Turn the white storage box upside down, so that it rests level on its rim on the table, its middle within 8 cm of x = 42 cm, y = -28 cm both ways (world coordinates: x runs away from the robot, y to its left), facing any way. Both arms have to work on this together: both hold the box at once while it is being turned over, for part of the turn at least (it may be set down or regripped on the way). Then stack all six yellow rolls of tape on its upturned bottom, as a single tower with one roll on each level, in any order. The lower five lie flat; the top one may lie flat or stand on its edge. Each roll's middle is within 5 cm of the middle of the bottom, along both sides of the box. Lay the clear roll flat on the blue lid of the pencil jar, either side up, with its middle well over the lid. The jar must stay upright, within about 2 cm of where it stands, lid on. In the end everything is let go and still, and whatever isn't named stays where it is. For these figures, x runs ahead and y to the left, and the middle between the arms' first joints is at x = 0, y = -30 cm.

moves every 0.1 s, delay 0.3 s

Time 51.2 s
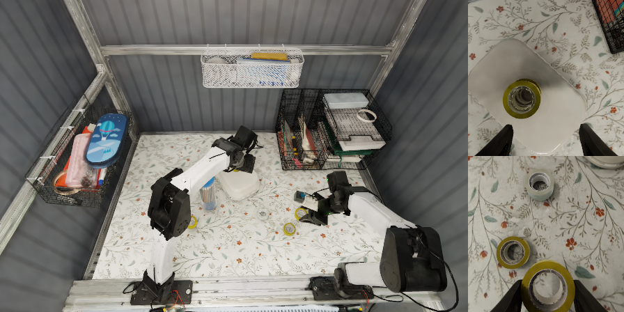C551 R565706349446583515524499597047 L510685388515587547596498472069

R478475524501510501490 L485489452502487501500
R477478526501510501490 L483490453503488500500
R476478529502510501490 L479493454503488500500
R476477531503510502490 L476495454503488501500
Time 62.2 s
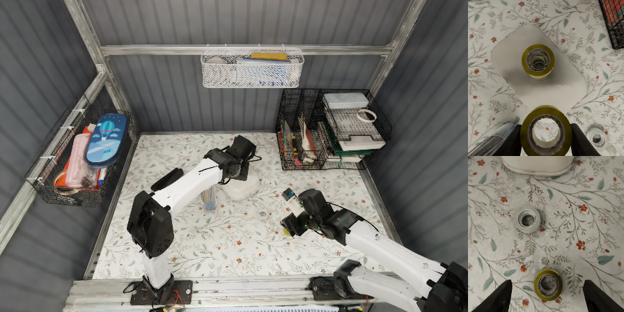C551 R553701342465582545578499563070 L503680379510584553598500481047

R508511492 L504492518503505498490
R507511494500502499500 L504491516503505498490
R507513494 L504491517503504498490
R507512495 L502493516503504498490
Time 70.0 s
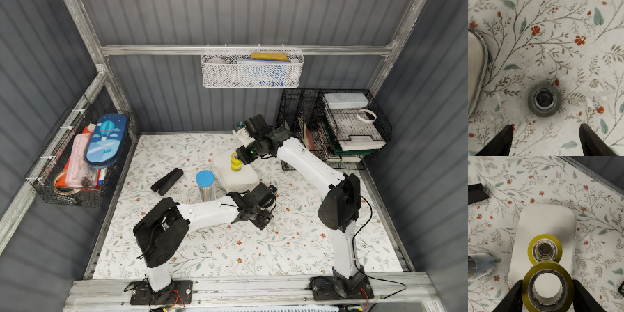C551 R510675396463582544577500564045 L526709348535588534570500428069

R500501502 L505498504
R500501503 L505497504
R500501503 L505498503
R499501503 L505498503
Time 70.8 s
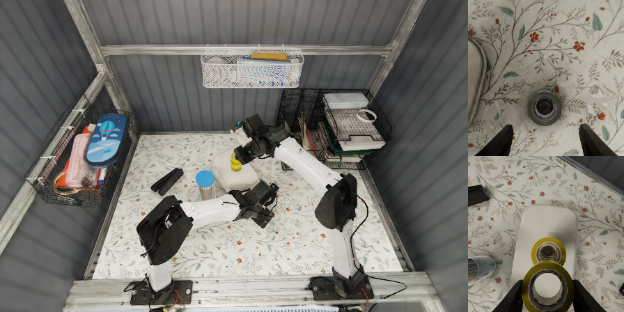C551 R509675396464582545577499563045 L528709350536587534568499427069

hold
hold
R495502507 L502509504
R491505513 L504519507
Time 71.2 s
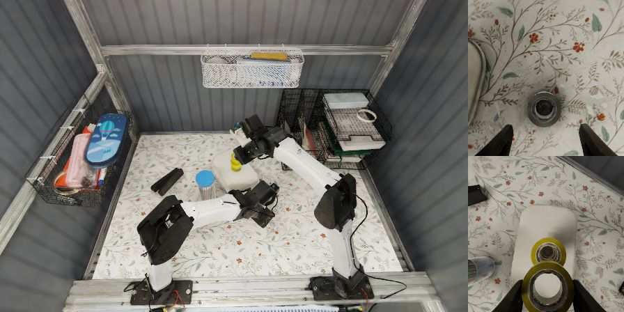C551 R509675396465582545578499563045 L528709350536587533568499427069

R490511515 L505525507
R493517511 L505526506
R497517506 L504519504
R498512505 L502516502
R498504504 L499512499
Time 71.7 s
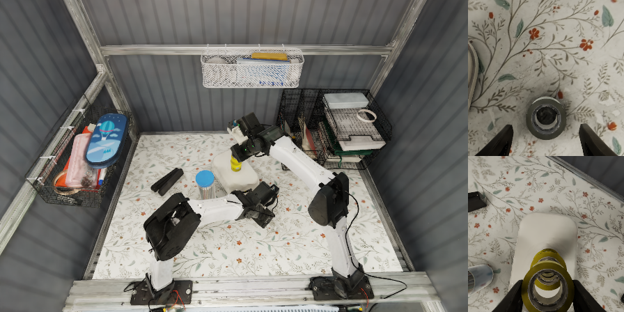C551 R506677400465581546578499563045 L529715352535588533569500427069

R499502504 L497510497
R500503503 L496508496
R500504502 L496508496
R501504502 L495508495
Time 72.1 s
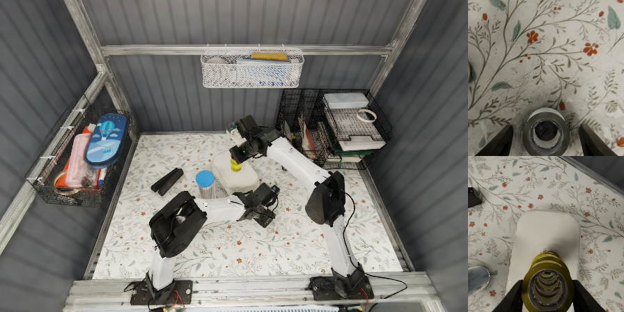C551 R505680401465582545578499563045 L531718353537587534569499427069

R501504502 L496507496
R501504501 L498504498
R501503500
R501501500500500500525 L500501499500500500460
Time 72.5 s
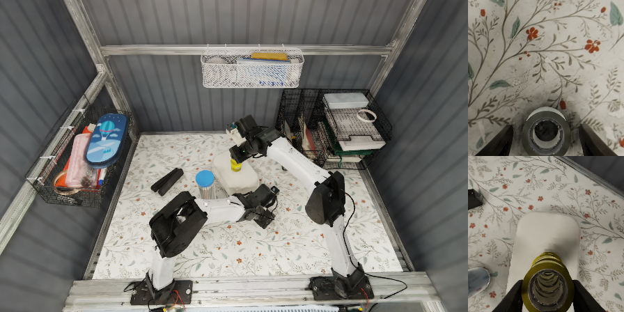C551 R505680401465582546578499563045 L530719353536587533569499427069

R500500500500500500525 L500501499500500501460
R500499500500500500523 L499501499500500501460
L499501499500500501460
L500501499500500501460
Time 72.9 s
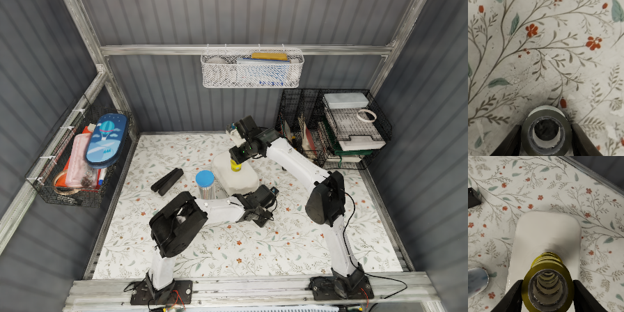C551 R505681401465582545578499563069 L530719353537587534569499427046

L500501499499501501460
hold
R503486496 L500487499
R505472493 L499472499
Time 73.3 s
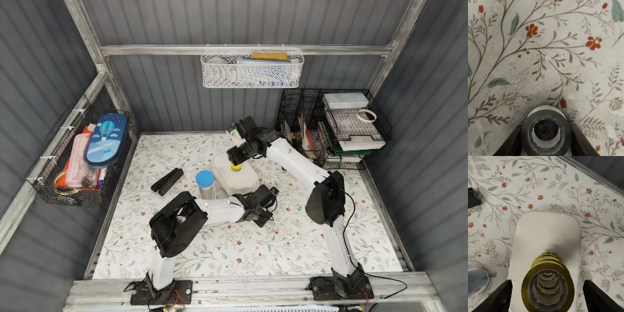C551 R505681401465582545578499563070 L530719353537587534568499427046

R513469497 L492463492
R520472502501500501500 L487453487
R526485499 L481447483502498497490
R532486497 L477446481502497497490
R531481490500498500520 L472454481501496498490
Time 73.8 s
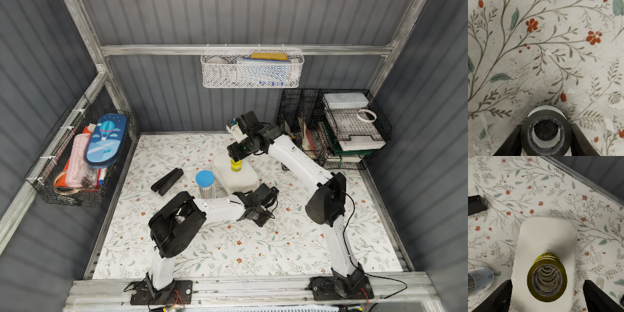C551 R505674401464580547578498563070 L528717351533589531568500427046

R528474484502497502520 L469460481500495499490
R525471479504497503510 L466463483500495500490
R522470480506497504500 L464463485500494500490
R519473479506498504500 L463462488500494500490
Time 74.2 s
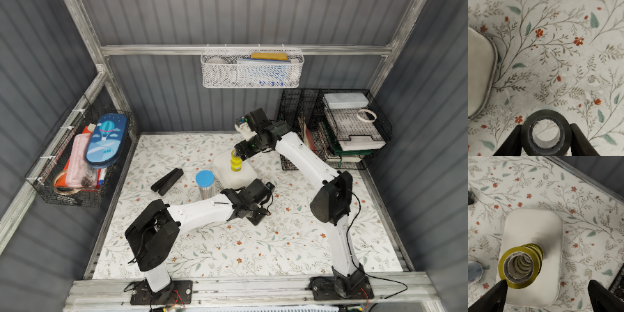C551 R515675402467583545579498561084 L522703347536587533569499428046

R517477479506498504500 L460463490500493500490
R516480478505498504500 L458465493500493501490
R516481477505498504500 L457465494500493501490
R515482476505498504500 L458464495501494501490
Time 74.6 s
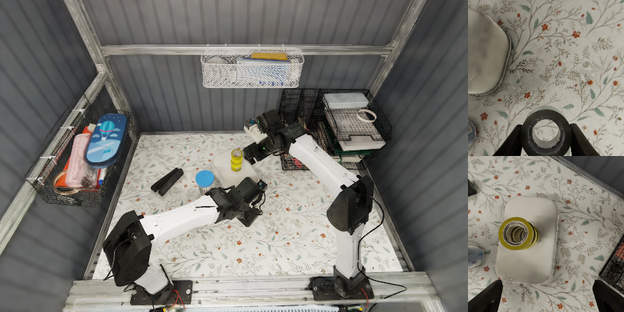C551 R523671396466582545579498562089 L514692342536587534571498429046

R514483475506499504500 L459461497501494500490
R512484474506499504500 L460458499502495499490
R511486474505499504500 L461458500502496498490
R510487474505499504500 L460460500502496498490
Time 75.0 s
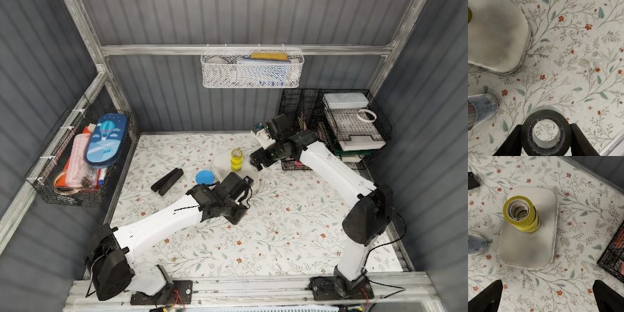C551 R529669387465581547578498562089 L501684341531589535576499435046

R510489474505499504500 L461461500502497499490
R509491472505499504500 L461463501501498499490
R507491471505499504500 L462463503501498499490
R505493471505499504500 L462466506501499499490
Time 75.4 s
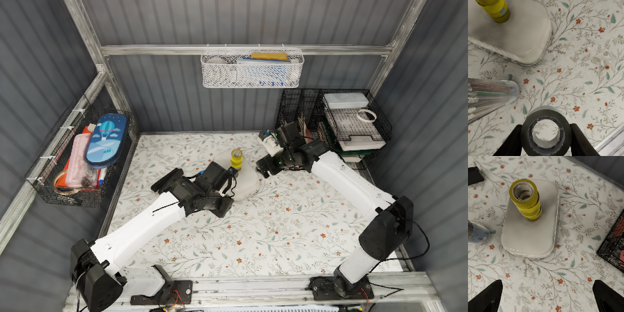C551 R534669379464580548578498562089 L489674343528588538580500440046

R503494473504500504500 L466469506502500498490
R502494481504501504500 L476476503
R501494485504501503500 L483482504502502499490
R501495487504501503500 L488484506501501499490
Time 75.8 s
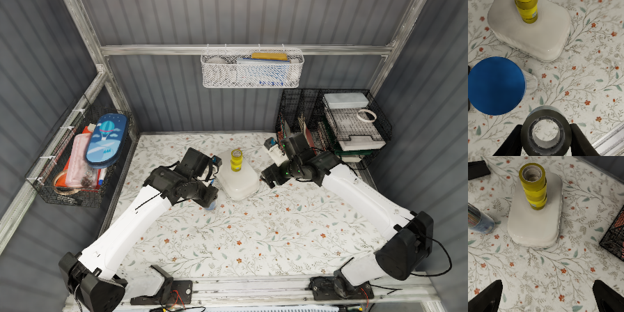C551 R536669370461578549577498563089 L477665348526588539584500445046

R502496486503501502500 L489485510
R502495490503501502500 L493487507
R501495492503502502500 L496489506502500498490
R500496493503502502500 L498490505502500498490
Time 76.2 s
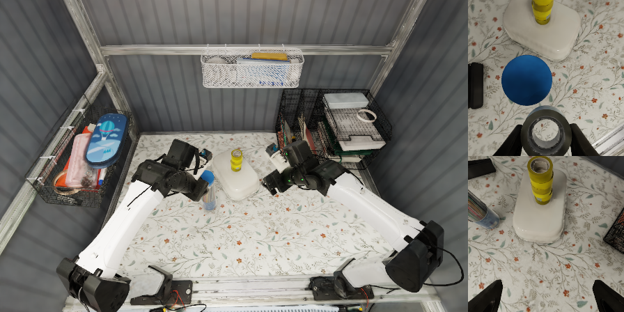C551 R536670366460577550577499564089 L472663350525588539584500445046

R500497491503501502500 L498490508503500497490
R501496492503501502500 L497490509503499498490
R501496493503501502500 L498489509504499497490
R500495493503501502500 L499488511504499497490
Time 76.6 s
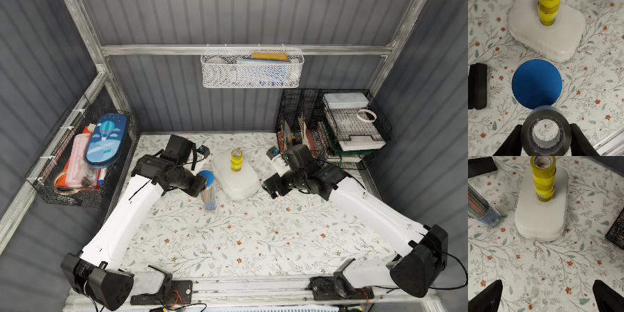C551 R536671363460577550577499563089 L470663353525589538584500446046

R500496493503501502500 L499487510505499497490
R500495495503501502500 L500486509505500497490
R501494497503501502500 L501486506505500497490
R501493498503501502500 L501485505505500497490
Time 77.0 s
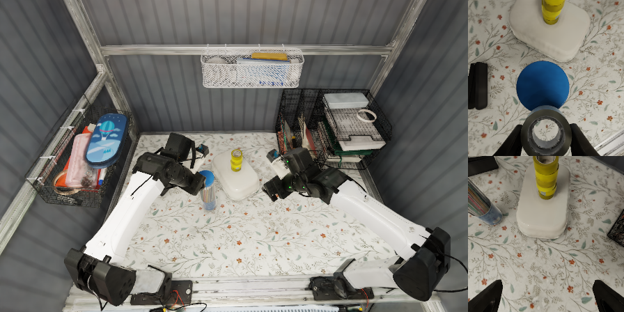C551 R536672362460577550577499564089 L469664355524590537585499447046

R501494498503501502500 L501486504505500497490
R501494498503501502500 L501486504505500497490
R501494498 L501488503505500498490
R500496499 L501491502504500498490
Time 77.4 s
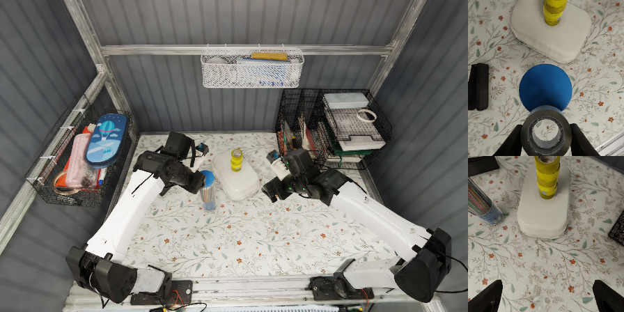C551 R536672361460576551577499563089 L469664356524590537585499447047

L500493500
L500494499
L499495499
L500498499
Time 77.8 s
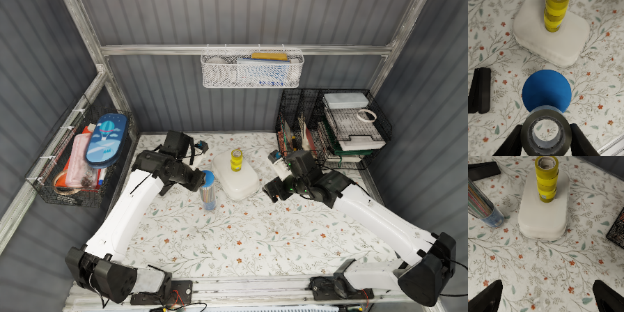C551 R537670361459574553578498563089 L469662357526588540585499447047

hold
hold
hold
hold
